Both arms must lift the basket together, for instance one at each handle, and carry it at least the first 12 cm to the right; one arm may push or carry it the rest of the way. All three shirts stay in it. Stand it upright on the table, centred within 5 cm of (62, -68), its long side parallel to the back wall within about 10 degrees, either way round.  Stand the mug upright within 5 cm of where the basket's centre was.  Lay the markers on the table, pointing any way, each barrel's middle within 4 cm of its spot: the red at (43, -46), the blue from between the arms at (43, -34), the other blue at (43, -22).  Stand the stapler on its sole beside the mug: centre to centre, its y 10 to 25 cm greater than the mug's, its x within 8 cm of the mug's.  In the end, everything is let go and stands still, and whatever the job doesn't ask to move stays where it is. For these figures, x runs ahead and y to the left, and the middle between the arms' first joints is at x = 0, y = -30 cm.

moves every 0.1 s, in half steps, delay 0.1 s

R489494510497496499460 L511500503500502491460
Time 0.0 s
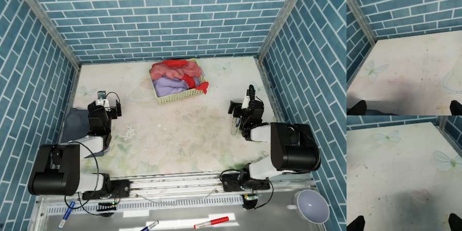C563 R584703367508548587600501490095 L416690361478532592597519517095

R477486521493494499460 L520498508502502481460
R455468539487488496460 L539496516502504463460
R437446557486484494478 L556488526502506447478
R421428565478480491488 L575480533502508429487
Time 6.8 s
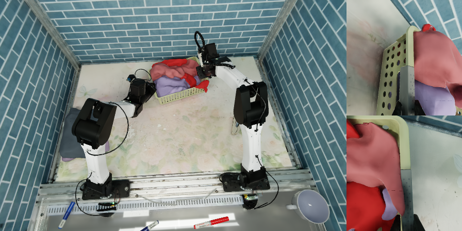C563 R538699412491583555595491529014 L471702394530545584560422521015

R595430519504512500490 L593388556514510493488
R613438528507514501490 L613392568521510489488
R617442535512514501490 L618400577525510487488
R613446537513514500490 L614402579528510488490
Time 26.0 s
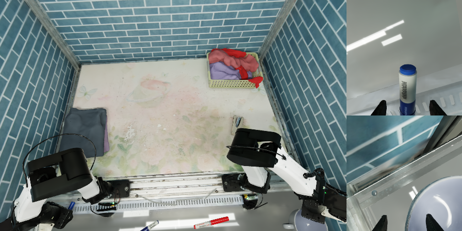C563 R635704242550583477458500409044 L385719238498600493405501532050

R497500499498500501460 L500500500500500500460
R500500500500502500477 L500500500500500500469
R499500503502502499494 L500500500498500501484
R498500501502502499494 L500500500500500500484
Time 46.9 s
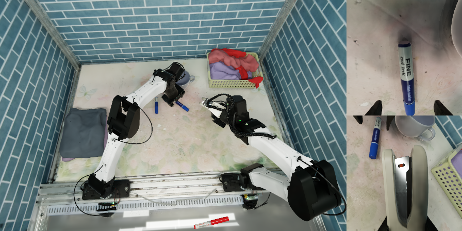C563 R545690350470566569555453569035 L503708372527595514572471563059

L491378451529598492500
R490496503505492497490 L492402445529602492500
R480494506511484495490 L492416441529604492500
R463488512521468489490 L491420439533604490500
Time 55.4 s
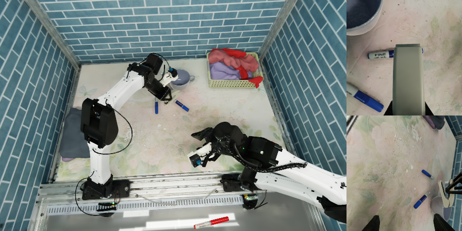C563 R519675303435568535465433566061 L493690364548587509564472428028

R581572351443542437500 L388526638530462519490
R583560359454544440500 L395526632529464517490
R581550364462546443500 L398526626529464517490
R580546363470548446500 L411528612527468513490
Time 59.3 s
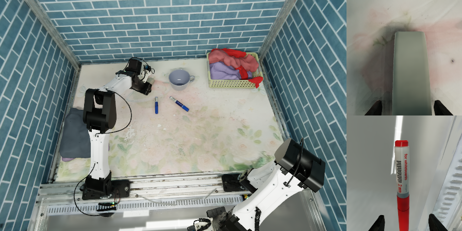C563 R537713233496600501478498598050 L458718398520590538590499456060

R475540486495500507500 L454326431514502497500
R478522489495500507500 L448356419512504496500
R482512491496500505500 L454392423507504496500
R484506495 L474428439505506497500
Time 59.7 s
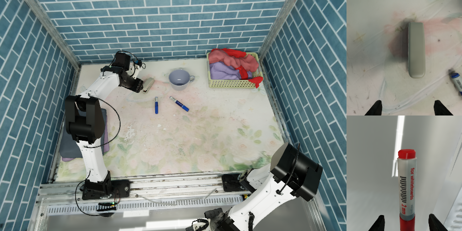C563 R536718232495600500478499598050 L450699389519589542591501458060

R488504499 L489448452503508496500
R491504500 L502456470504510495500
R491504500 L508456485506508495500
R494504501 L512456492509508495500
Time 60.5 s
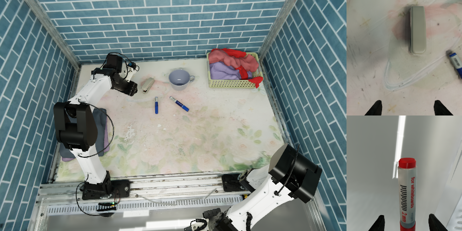C563 R534719231494600499478500598050 L444693381519590540590500457060

L511472499507504496500
L507490501
L505502502
L501504502
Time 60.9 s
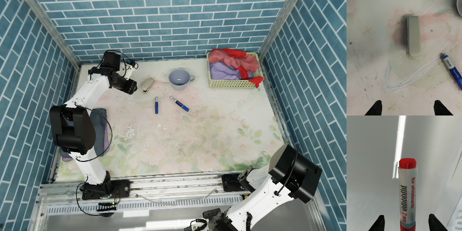C563 R534719231494600499478500598050 L445688380521588543589500455060

L501504502
L499504503
L501504502
L499504503
L499504503
L499504503
L501504502
L501504502
R499498498500500500460 L499504503
R499498498500500500460 L499504503
R500498500500500500469 L499504503
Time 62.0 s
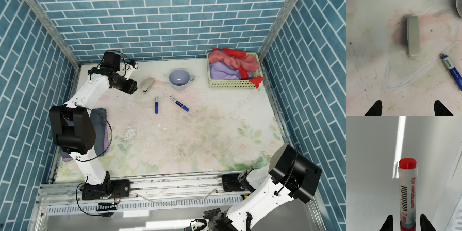C563 R534719231494600499478500598024 L445688380522588543589500455060

R500500500500500500484
R501500502500500500484 L500504500
R501500502500500500484 L500504500
L500504500
L498504501
L498504501
L500504500
R501480502
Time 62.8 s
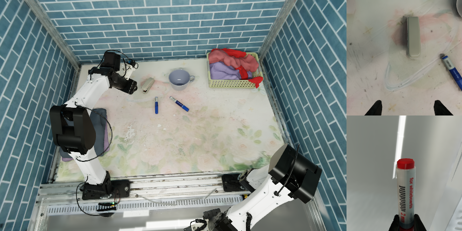C563 R534719231494600498478500598016 L445689381522588543589500455060

R501462502
R499432512500504500490
R497410524501508497490
R494418577505526488490
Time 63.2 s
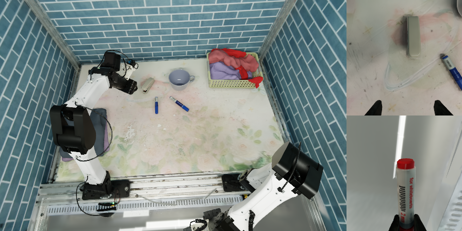C563 R533713231493600498480501598016 L445689381522588543589500455060

R497438623511540478490
R505464664516552469490
R509474673514556466490
R510476670510554470490
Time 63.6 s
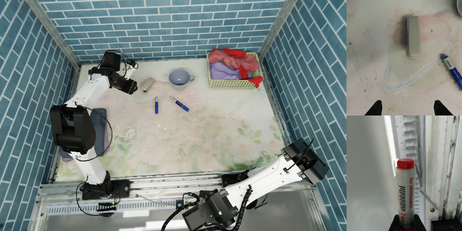C563 R528703251500600503508497600016 L445689381522588543589500455060

R507478667508552476490
R508484666507550478490
R509490668508548480490
R511492667505548484490
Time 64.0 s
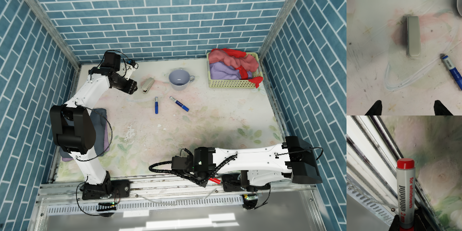C563 R527700280511599503545492589016 L445689381522588543589500455060

R513492666505546488490
R515494665505546493490
R515496665505546497490
R516500664504548500490
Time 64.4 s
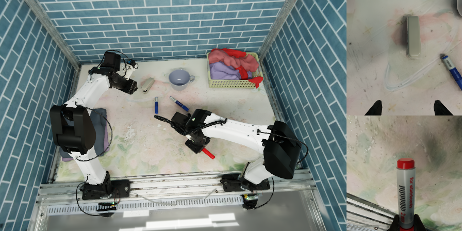C563 R527700306515599501569488572016 L445689381522588543589500455060

R516502664505548504490
R516508664505548506490
R516510664507548510490
R515516654509546513490
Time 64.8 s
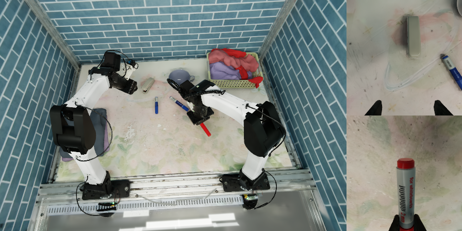C563 R530700340512599500589489544016 L445689381521588543589500455060

R513518644508546516490
R508524626509544518490
R502528618510540520490
R498544589506532517490
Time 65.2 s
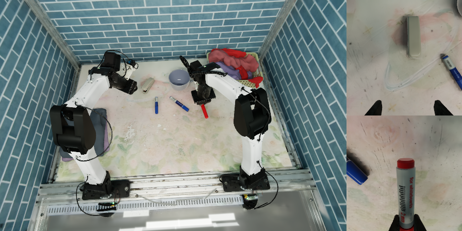C563 R534703365506600504598493520016 L445689381521588543589500455060

R495558570505526515490
R491566540504516512490
R487566522502510508490
R485558510503504505490
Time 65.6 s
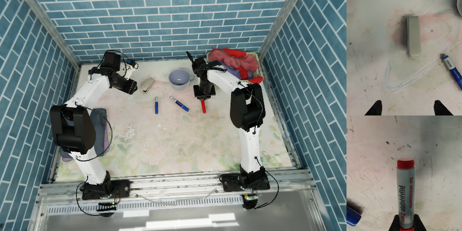C563 R536711375502600506600498508016 L445689381521588543589500455060

R489554501
R492542497
R492530497
R492520497
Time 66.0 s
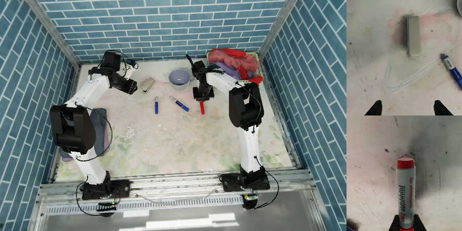C563 R535716376501600507600499507016 L445689381521588543589500455060

R495518494
R495518491
R495518491
R496516493
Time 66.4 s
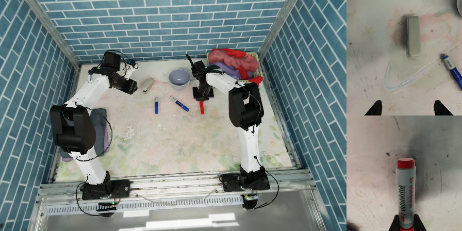C563 R535717377500600508600499507016 L445689381521588543589500455060

R497512495
R498508496
hold
hold
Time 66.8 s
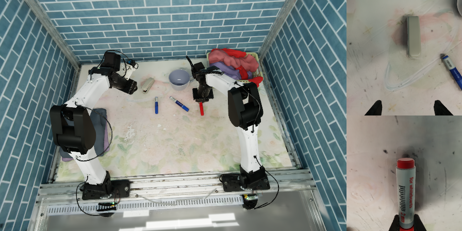C563 R535719376500600506600500506016 L445689381521588543589500455060

hold
R500500500500500500534
R502500499500500500534
R501478497500500500526
R501454497
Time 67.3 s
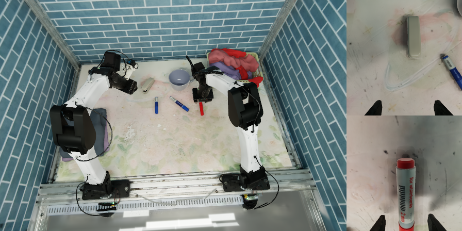C563 R535719376500600506600500506048 L445689381521588543589500455060

R512416483
R520378474
R545360448504500503500
R565350429506498504500
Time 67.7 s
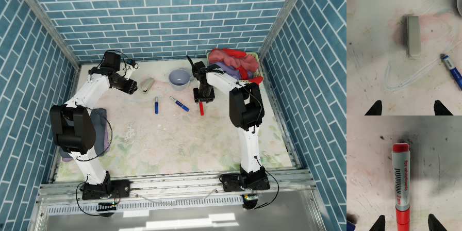C563 R536713372501600503600499506049 L445689381521588543589500455060

R574374420505498502500
R574408420
R553442437
R538460451
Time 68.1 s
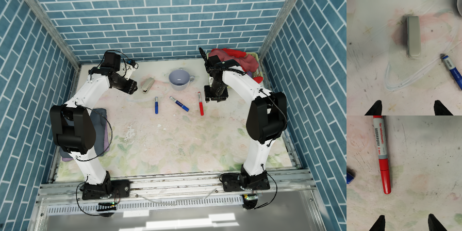C563 R547695362500600506600500504049 L445689381521588543589500455060

R521468471
R512472485503496501500
R507474492505496502500
R507476492505496502500
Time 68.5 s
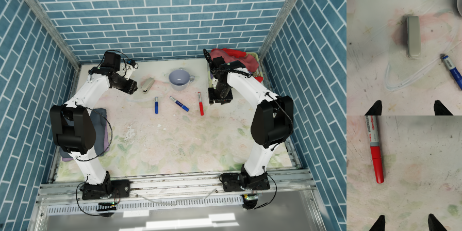C563 R549694358500600504600500505049 L445689381521588543589500455060

R505476493505496502500
R504474495505496502500
R504476498505498502500
R504486498
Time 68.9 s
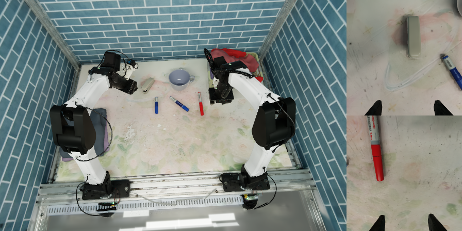C563 R550692357500600506600500506049 L445689381521588543589500455060

R502496499
hold
hold
hold
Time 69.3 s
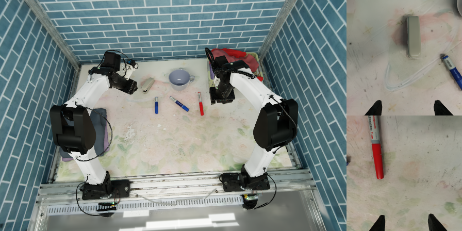C563 R550691357499600506600500506049 L445689381521588543589500455060

hold
hold
hold
hold
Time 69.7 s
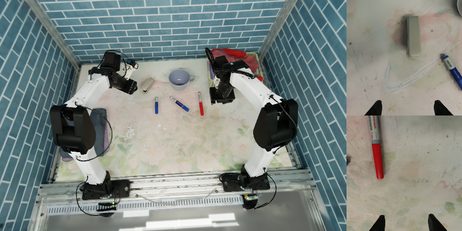C563 R550691357499600506600500506049 L445689381521588543589500455060

hold
hold
hold
hold
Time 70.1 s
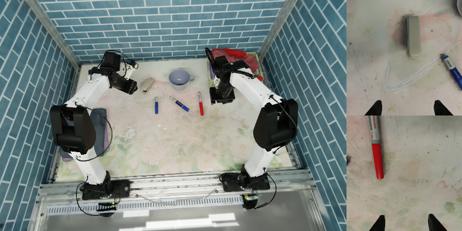C563 R550691357499600506600500506049 L445689381521588543589500455060

hold
hold
hold
hold
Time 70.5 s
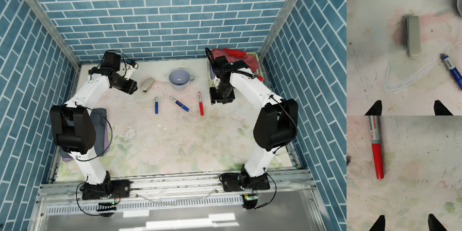C563 R550691357499600506600500506049 L445689381521588543589500455060

done
